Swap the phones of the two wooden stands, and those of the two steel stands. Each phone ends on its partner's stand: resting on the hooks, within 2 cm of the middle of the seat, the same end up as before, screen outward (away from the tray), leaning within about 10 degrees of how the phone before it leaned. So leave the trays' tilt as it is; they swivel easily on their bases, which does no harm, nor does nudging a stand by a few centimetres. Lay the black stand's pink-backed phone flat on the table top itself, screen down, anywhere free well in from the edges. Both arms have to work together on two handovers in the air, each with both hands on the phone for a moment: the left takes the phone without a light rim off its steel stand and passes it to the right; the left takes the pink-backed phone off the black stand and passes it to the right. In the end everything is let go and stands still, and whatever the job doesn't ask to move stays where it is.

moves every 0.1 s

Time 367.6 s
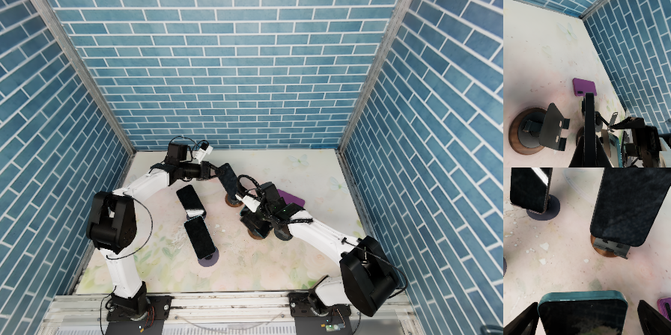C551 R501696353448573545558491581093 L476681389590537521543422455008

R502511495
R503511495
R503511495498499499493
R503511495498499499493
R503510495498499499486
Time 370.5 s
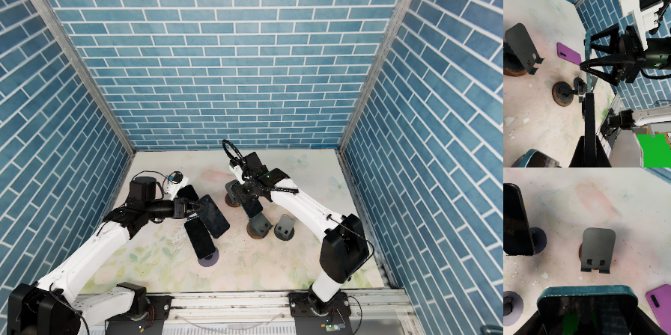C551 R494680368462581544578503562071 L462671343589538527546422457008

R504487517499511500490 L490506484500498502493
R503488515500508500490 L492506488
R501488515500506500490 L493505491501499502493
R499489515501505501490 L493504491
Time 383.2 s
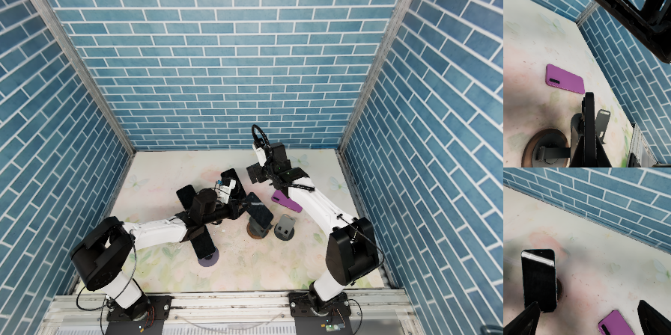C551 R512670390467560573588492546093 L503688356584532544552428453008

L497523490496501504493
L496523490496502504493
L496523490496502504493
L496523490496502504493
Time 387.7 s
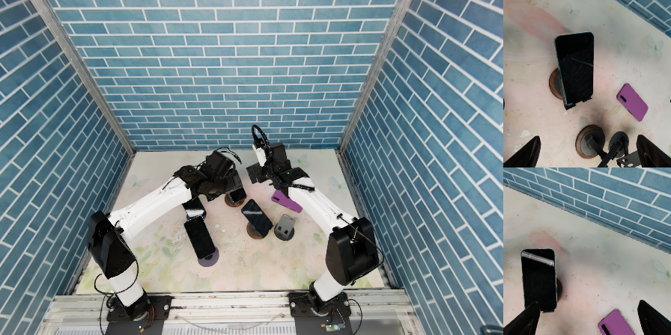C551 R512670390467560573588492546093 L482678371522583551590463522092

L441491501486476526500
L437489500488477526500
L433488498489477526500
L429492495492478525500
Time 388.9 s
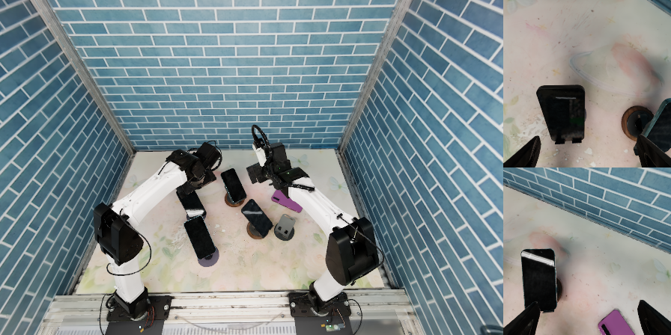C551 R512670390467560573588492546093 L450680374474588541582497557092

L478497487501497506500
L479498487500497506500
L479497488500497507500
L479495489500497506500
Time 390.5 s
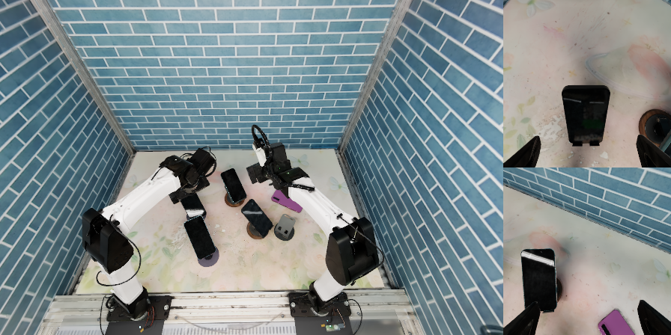C551 R512670390467560573588492546093 L443681369468586540581503559092

L498503498
L500502500
L501502501
L502502501
L502502501
L502502501
L502502501
L501502501
L501502501
L501502501
L501502501
L501510510502501499500
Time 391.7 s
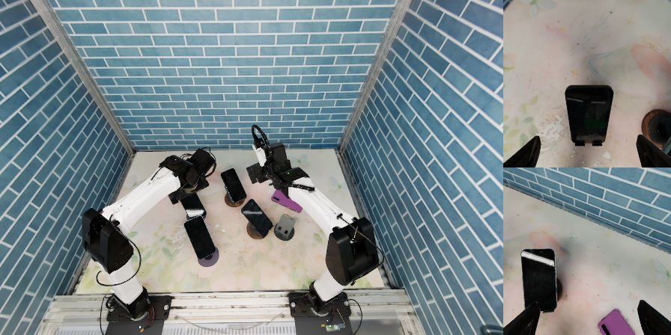C551 R512670390467560573588492546093 L442681368468586539581503559092

L500518519503502497500
L497525521502502497500
L497526519501503498500
L500524515501504497500
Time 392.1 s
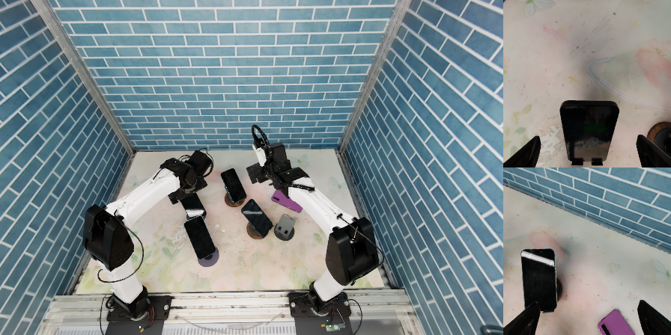C551 R512670390467560573588492546093 L439687372467586539580503560092

L502521512500504497500
L502518511500503497500
L501515511501503498500
L500514509
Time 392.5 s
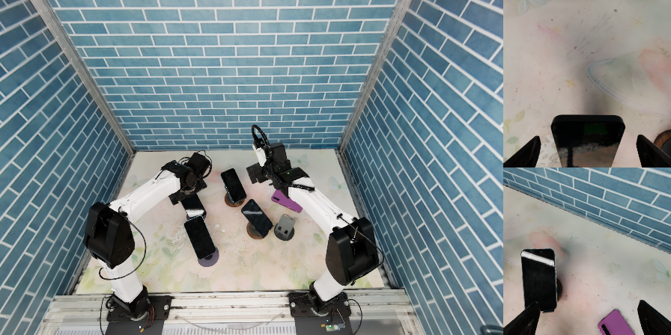C551 R512670390467560573588492546093 L437693375468586540580503560092

L500513507
L500511506500502499500
L500511504499501499500
L501511502
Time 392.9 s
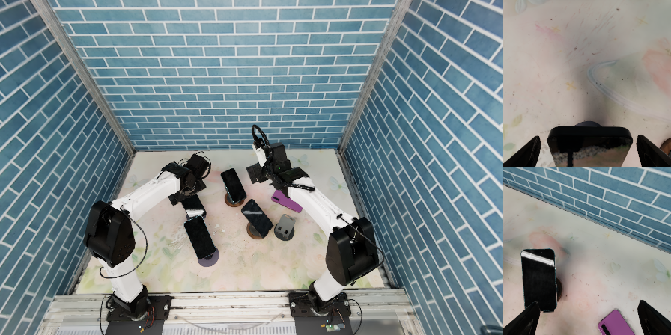C551 R512670390467560573588492546093 L436696376467586539580503560092

L500511500498501500500
L501508500
L502505501
L502504501
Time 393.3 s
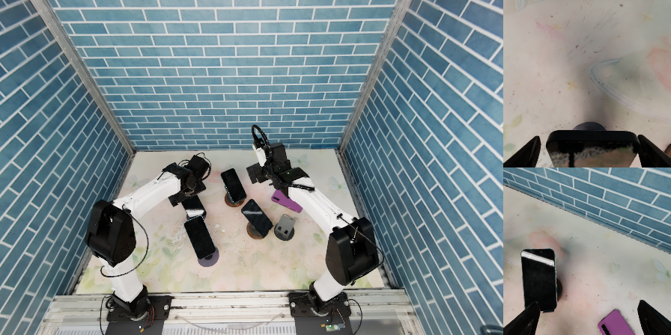C551 R512670390467560573588492546093 L436698376467586538580504560092

L502503501
L502503502500501499493
L502503501500501499493
L502503501499501499486
L502502500499501499486
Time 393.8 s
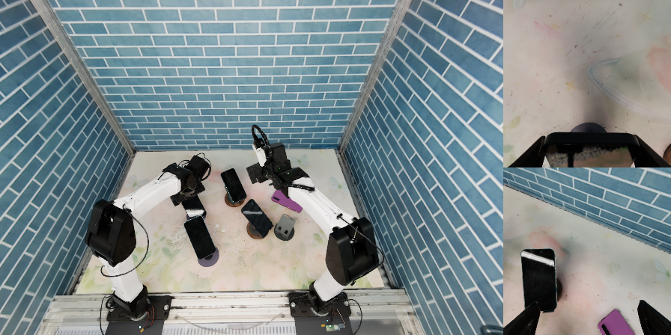C551 R512670390467560573588492546093 L436699376467586538580504560078

L502501500500501499486
L501499500500501500486
L501499500500500500486
L500499500500500500493
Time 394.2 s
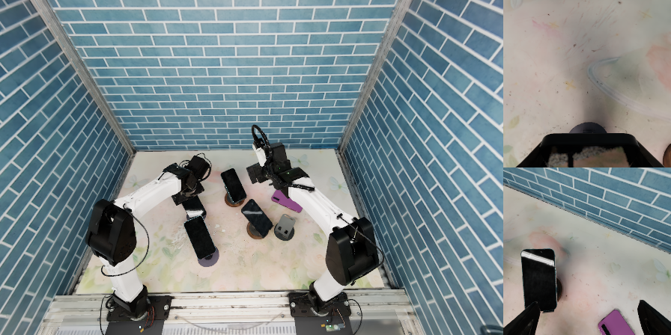C551 R512670390467560573588492546093 L436699376468587538580504559071

L500499500500500500493
R497497494503504501500 L498496502500501500493
R493495487505507502500 L496494504
R488494475507508502500 L495491506499501500490
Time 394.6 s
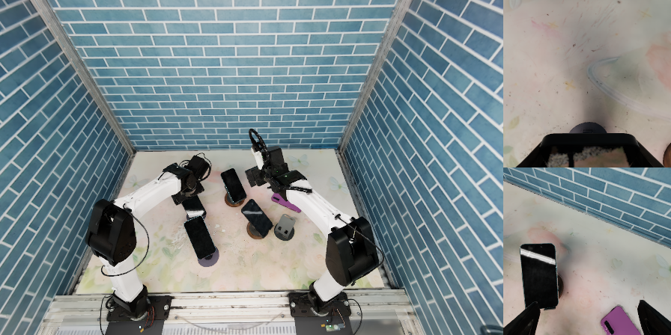C551 R510674387470562572589491545093 L436699376468587538581504559071

R485485467509508504500 L494489508
R488476470511508505500 L495487508
R490475471512508506500 L496482508
R490480471511508506500 L497477508
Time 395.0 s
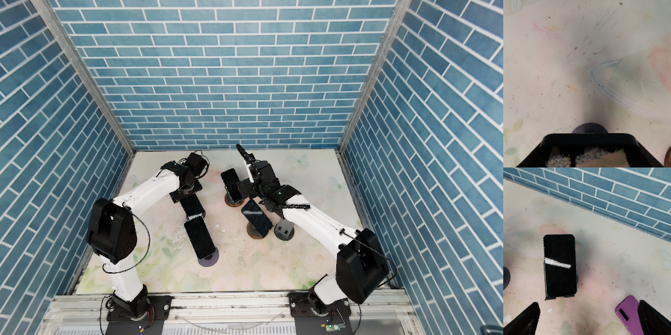C551 R504674374471558576590489542093 L434697378468588536581505558071

R490486468510508505500 L498473509
R489486468510508505500 L501466505502502499490
R489485468511509506500 L505461501501504498490
R490485469511509506500 L506457497500505498490
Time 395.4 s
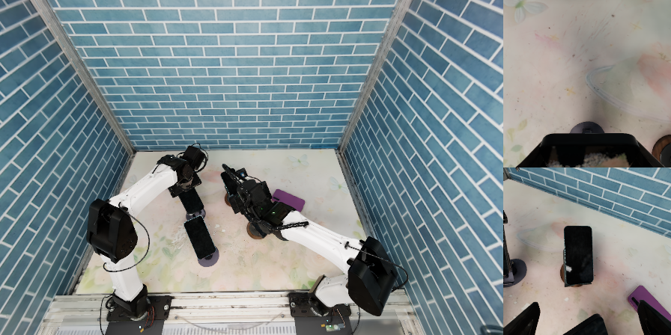C551 R497675361472554579590487541093 L435690380470588538582504557071

R492487468510509505500 L507452494501505497490
R493489468510509505500 L506450491502505496490
R494491467509509504500 L506450487502506496490
R494492467509509504500 L506448481503505495490
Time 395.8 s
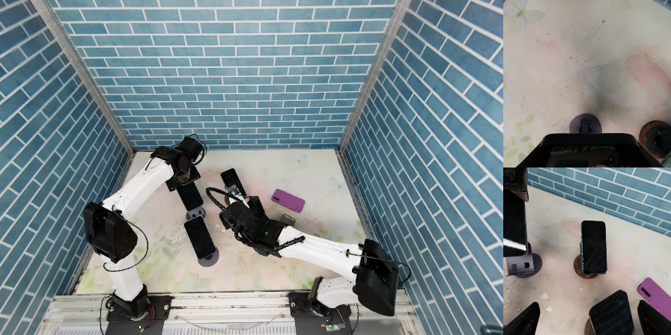C551 R492676350472549582591485540093 L436681379474589538584502554071

R494491467510510504500 L508446476505504493490
R495493468509510504500 L509445472506503492490
R495496468509509503500 L516452469508505490490
R495501469508509502500 L522460468510506489490
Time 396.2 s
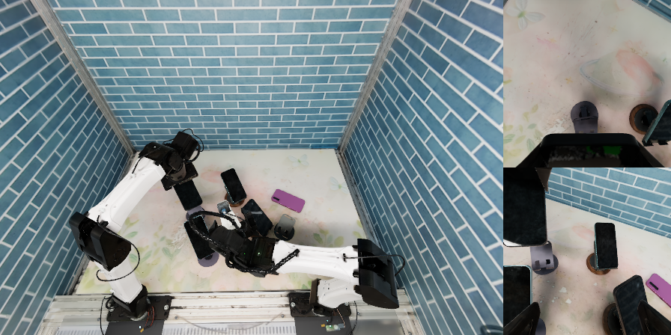C551 R484675335471542586592486538093 L439669372482589542587495549071

R494503469508509500500 L525468468511506488490
R492503469508508500500 L525482467510505489490
R490498469508508501500 L524491470510504489490
R489491471508508503500 L523496472510504489490
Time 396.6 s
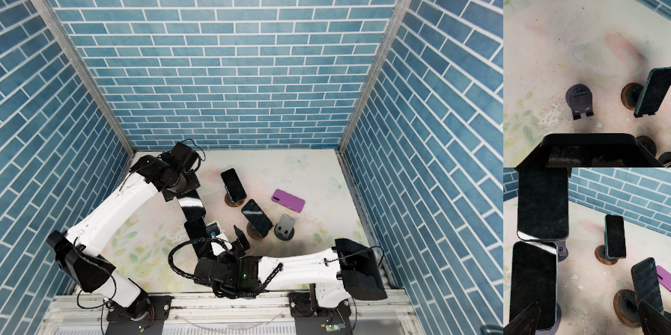C551 R478680322473539588591481537093 L445668360491588546590488542071

R486488472508507504500 L520498474510503490490
R486490474508506504500 L517498478510502491490
R487492477508505503500 L514498482510501492490
R490491482508505502500 L511496487510500494490
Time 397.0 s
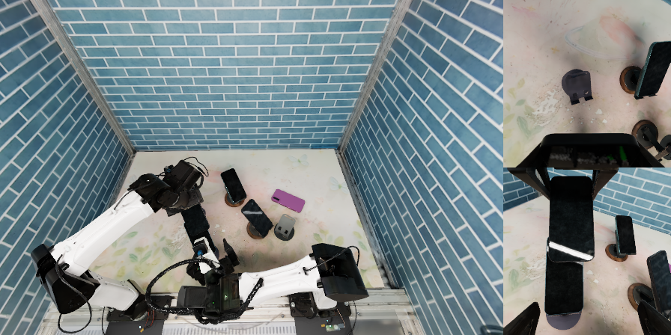C551 R471681311472535589592482536093 L449673350496588548592484537071

R492491489506504502500 L508495490508500495490
R494491495505503501500 L506494492507500496490
R495492499505503501500 L503494494506500497490
R495492500505502500500 L502493494505500498490
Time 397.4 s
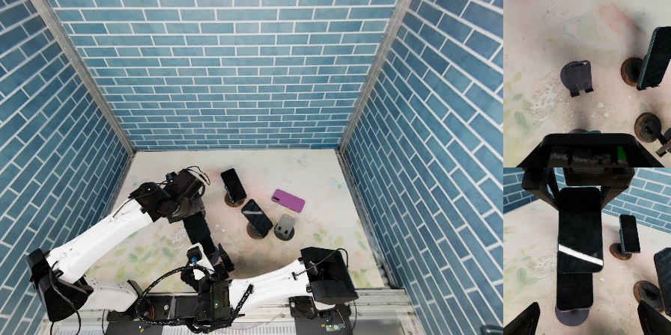C551 R467682309472535590592483535093 L450676346498588548592484534071

R494492499505502500500 L502492495505499498490
R494491499505502500500 L502492496505499497490
R494491499504501501500 L501493495505499498490
R495491499504501501500 L500493495505500498490
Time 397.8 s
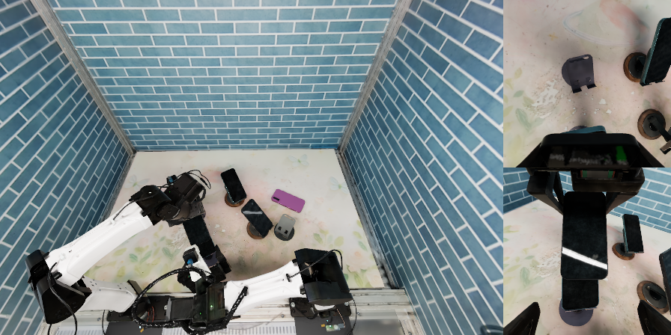C551 R465682308472535590592482535093 L451677344498589546593485534071

R495491499504501501500 L502492496505500498490
R496491499504501500500 L501491498505499497490
R497491499504501500500 L502489500505499497490
R499490500504502500500 L501489501506499497490
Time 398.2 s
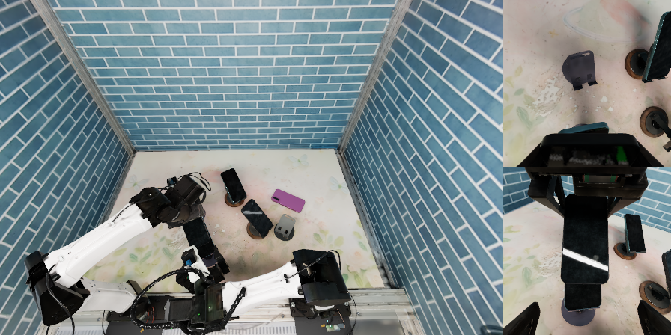C551 R464683308472535589592483536093 L450678342498589546593485533071

R499490501504502500500 L502488502506499497490
R500490501504502500500 L502488502506499497490
R501491501504502500500 L502488502506499497490
R502492501504502500500 L501489503505498497490
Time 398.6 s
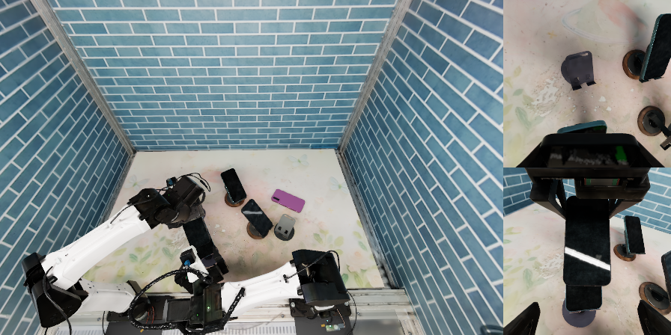C551 R464682307472533590592482535093 L451677342499588548593483532071

R502494501503501500500 L501492503504498498490
R502497501 L501496503
R501498501 L501498502
L501498502
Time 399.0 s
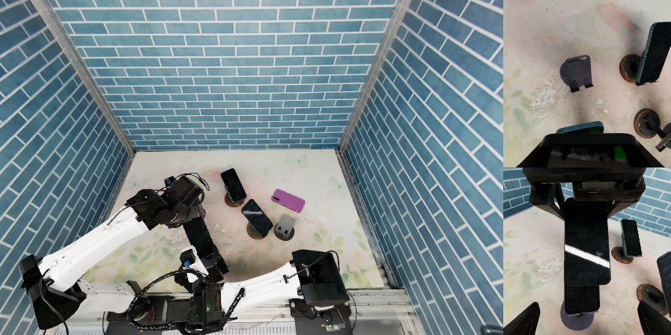C551 R464680308473531591592482534093 L451675342499586550592481533071

hold
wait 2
R496502507
R491505514499498501500
R490507518
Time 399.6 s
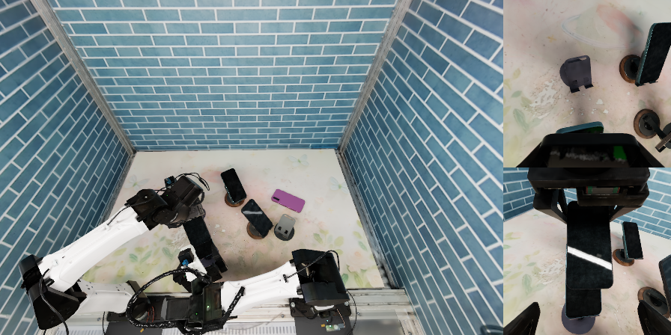C551 R463680309473530591592481534093 L451675343499586550592481533071

R492511521
R492510518498497501500
R490509514497497501500
R491509512497497501500
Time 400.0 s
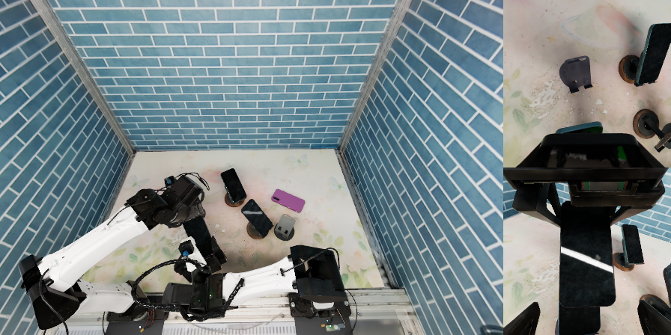C551 R461681316474529592592480533093 L451675343500586551592481533071

R491510512497497501500
R492512511497497501500
R493515510497497500500
R493515509497496500500
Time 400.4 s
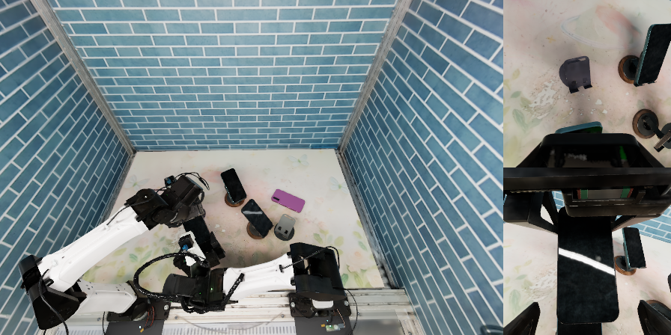C551 R460681319474529592593482532093 L451675343500586551592481533071

R493515508497496500500
R494515508497497499500
R493514507497497500500
R494514506497497500500
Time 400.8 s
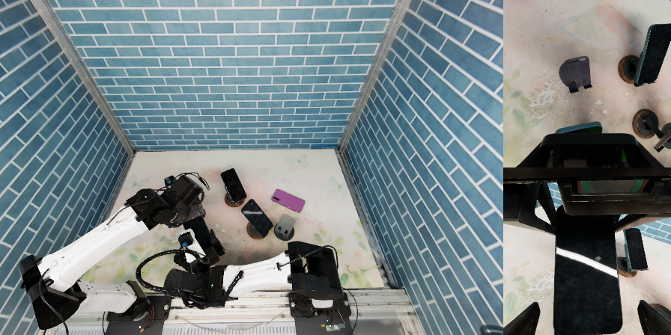C551 R460683322473528592593481533093 L451675343500586551592481533071

R495513506497497500500
R496513505497497500500
R496514505497498500500
R496514505497498500500
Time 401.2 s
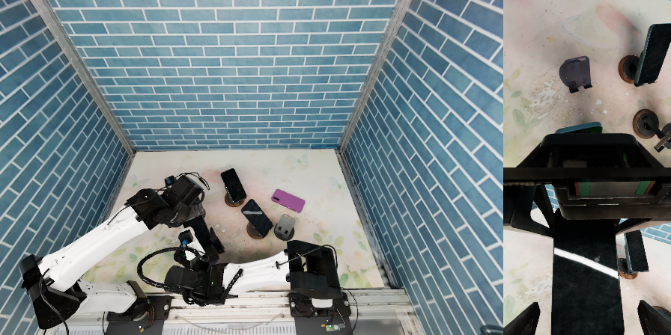C551 R459683324474528592593481532093 L451675343500586551592481533071

R496514504497498500500
R496512503497497500500
R496511502497497500500
R497511501496497500500
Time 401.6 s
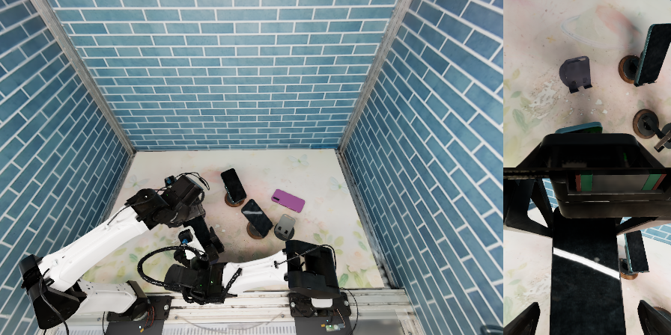C551 R459683324474528592593480532093 L451675343500586551592481533071

R497512501496497500500
R497512501496497500500
R498510500497498500500
R498507499498498500493
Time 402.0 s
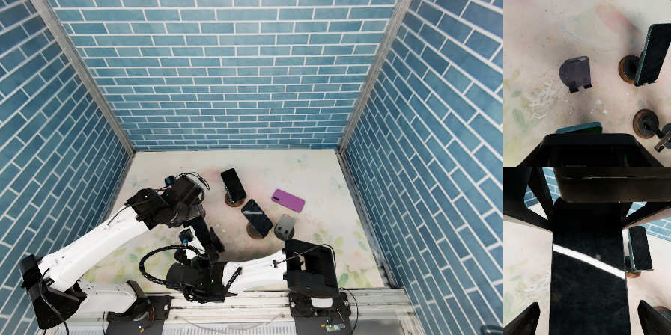C551 R459686325473531591592481534092 L451675343500586551592481533071

R498503499499499501493
R499501500500500501486
R500499500500500501486
R500499500500500500486
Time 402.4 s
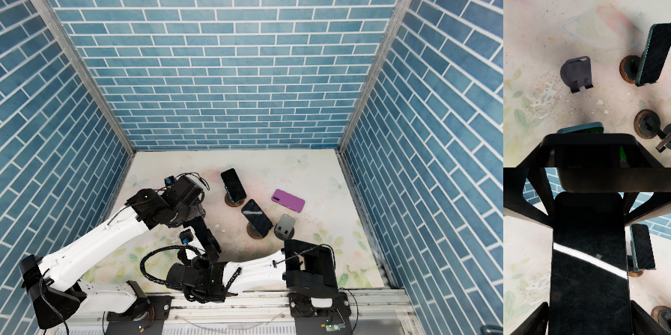C551 R458687325472531591592481535073 L450675343499586550592482533071

R500499500500500500486
R499498499500500500486 L502500500
R499499499500500500493 L502500500
R500499500500500500493 L502500500
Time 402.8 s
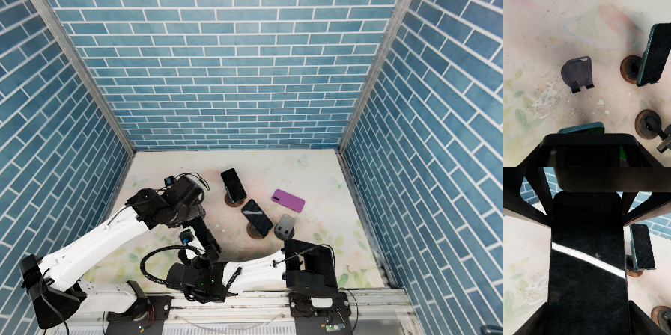C551 R458687325472531591592481535071 L450675343499586550592482534071

R500498500500500500493 L502500500
R499499499 L502500500
R500499500
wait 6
L502500500500500499522
L501500500500500499522
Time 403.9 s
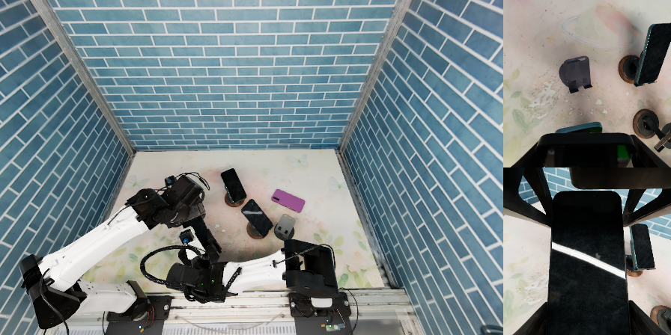C551 R459687325472532590591480535071 L452675343501586551592479533085

L499500499500500501515
R499496500 L494502497498500503500
R499496500 L494502497499500503500
R499496501 L494502497499500503500
R499498501501501505490 L489496486496501506500
R498501501501501507490 L484490475492502509500
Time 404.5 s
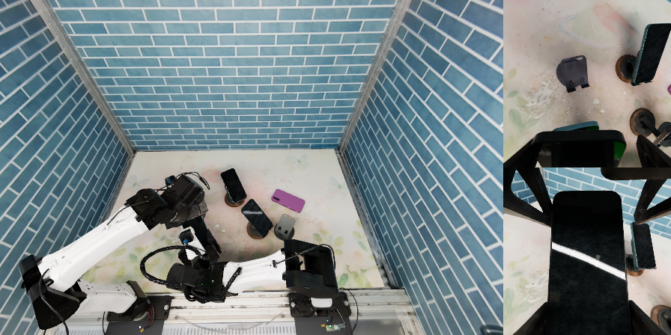C551 R458687324471532590591481536071 L451674342501587550592480533092

R504501502501499507490 L479476476493502508500
R511504503500497505490 L475466481495501507500
R515504503500497502490 L473467486496501506500
R523491505500496505490 L473468489497498505500
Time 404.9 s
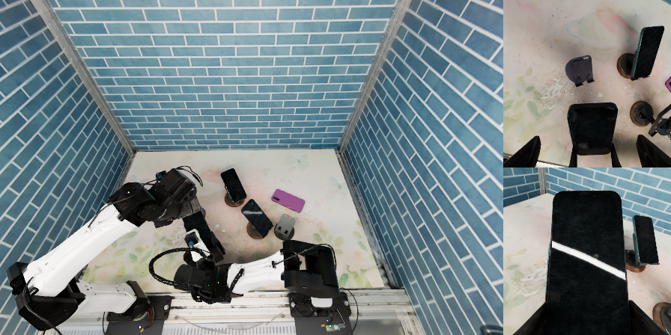C551 R462692325470533589590480538071 L447663338500587549593482532092

R528479507500495509490 L473468492499494505500
R534476508500495510490 L474466494500492504500
R536478509500494509490 L488485491502490505500
R537483508499493508490 L499506487503488508500
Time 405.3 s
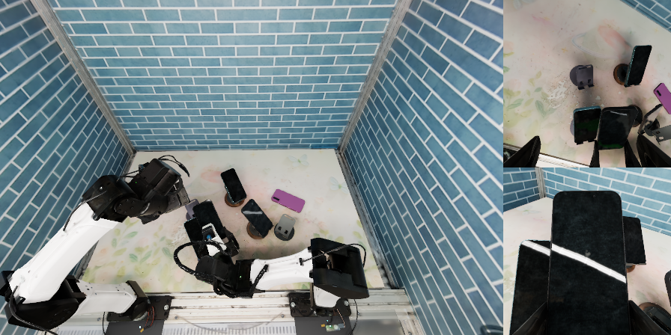C551 R474688328465533588590485541071 L444652336499585553590478537092

R539487507499492506490 L509523484504487510500
R538488507498492506490 L516530485505488509500
R535489506498491505490 L517533490506487509500
R534491505498491505490 L519533493506488508500
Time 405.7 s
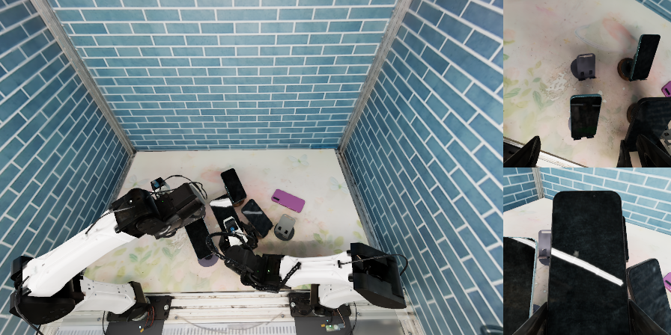C551 R489686331460533586589490545071 L452660329491584554589482541092

R523494501499491503490 L513524498506490506500
R524495501499492503490 L511526498506492506500
R525495502499492503490 L510530497505493508500
R531494504499493504490 L512535495504495510500
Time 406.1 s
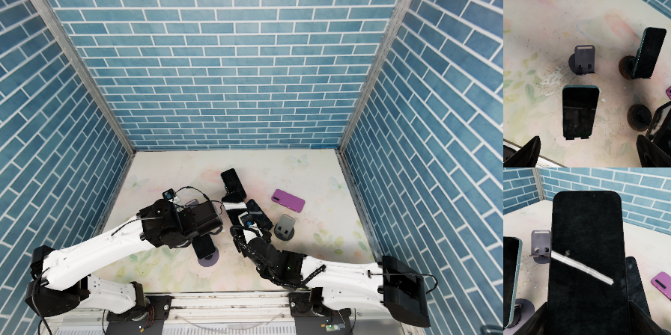C551 R499683334457533584587493548071 L458668326487582556587483546092

R524493502500493504490 L509531497503496510500
R516495500500494503490 L501525499502497509500
R511499500500496502490 L494518501501498509500
R511500500 L491517501500499510500
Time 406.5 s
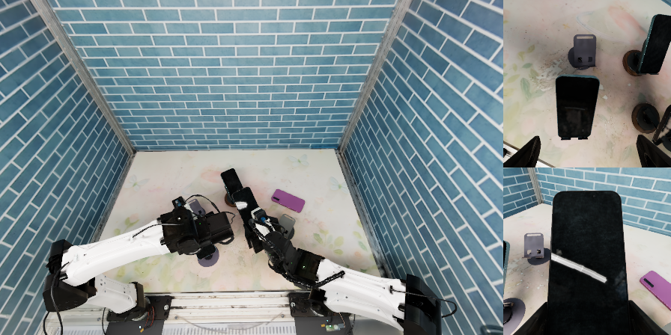C551 R507682336455533583587496549071 L461674325483582556587485547092

R510499501500499502490 L492516501500500511500
R508497500501499503490 L491516500500501511500
R506496500501499503490 L491515500500501511500
R506496501501499504490 L491514500500501511500
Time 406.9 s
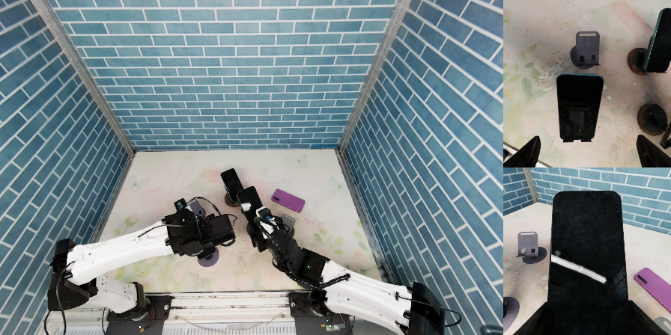C551 R510682336457533584588496547071 L461677325481582555587488548092

R506495501502499504490 L492513500500501511500
R506495501502499504490 L491513500499502511500
R503496500502498503490 L491512500499502511500
R501496499502498503490 L491510500500501510500
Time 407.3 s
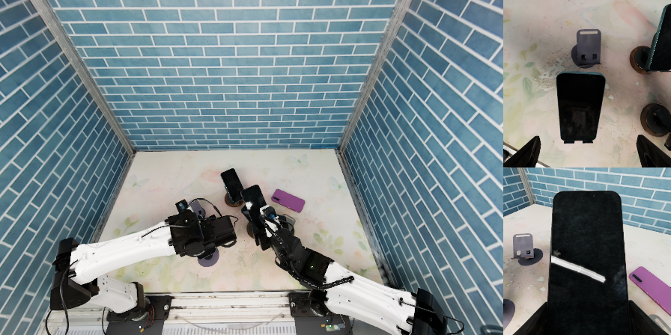C551 R513681337458533585589497545071 L461679325480582554587490547092

R498497499502498503490 L491508500500501509500
R498497498502498503490 L491508500500501509500
R497496499502498503490 L491508500500501509500
R497496499502498503490 L490507500500501509500
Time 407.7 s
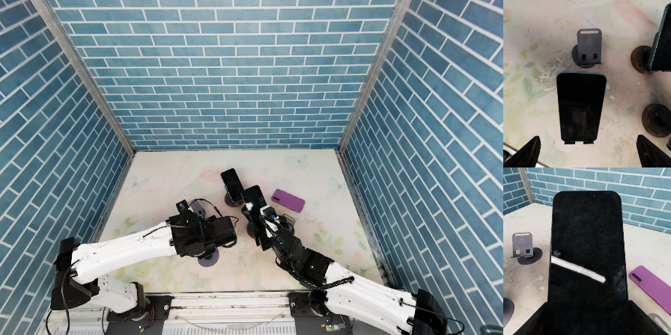C551 R513682337458533584589497545071 L461680325479581554588491547092

R497495499502498503490 L491506500500501509500
R497494500502498503490 L493503500500501507500
R498493500502499503490 L494500500500501505500
R498494501502499503490 L496500499500501503500
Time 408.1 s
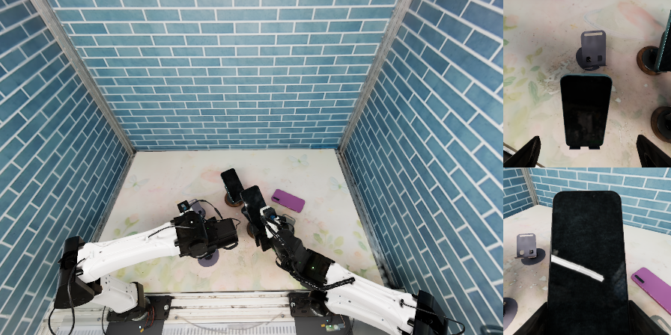C551 R513681337456532584588498547071 L460681325475580554588496547092

R499497501 L497499499
hold
hold
hold
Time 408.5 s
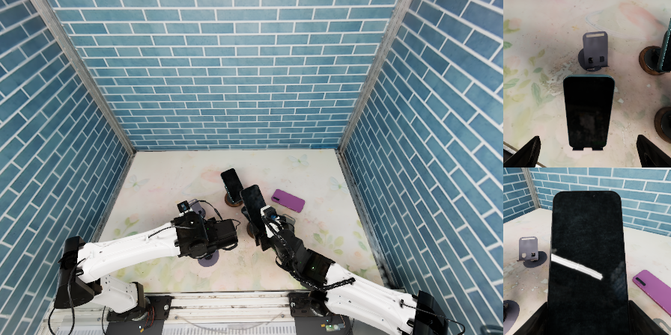C551 R512680337455530584588499547071 L459681325474580554589498546092

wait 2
L502507508501501498500
L503515515501502497500
L502519518502502497500
L501517520502501496500
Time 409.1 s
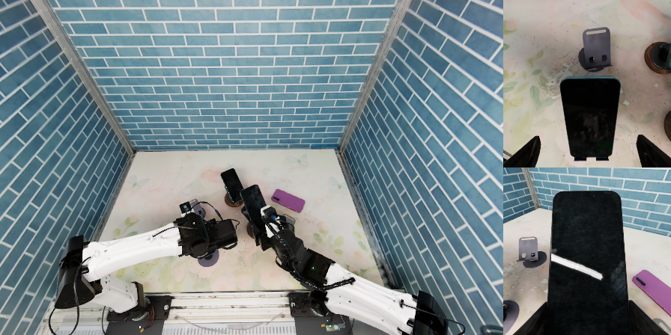C551 R512680337455530584588499547071 L458687327472580554590501544092

L502513518503501495500
L502511517503500494500
L502509516503500494500
L503508515503500494500
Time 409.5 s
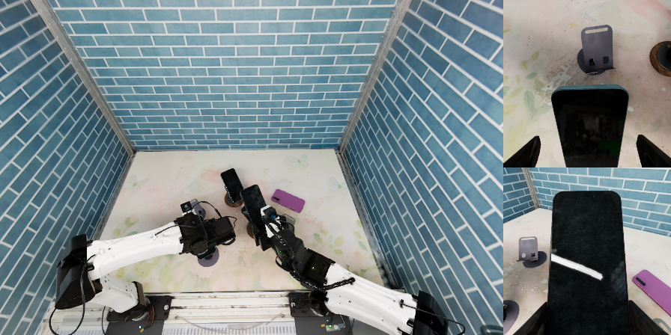C551 R512680337455530584588499547071 L456692331472580554590501544092

L503507514502500494500
L502505513502499495500
L503502511502499495500
L502502509502499495500
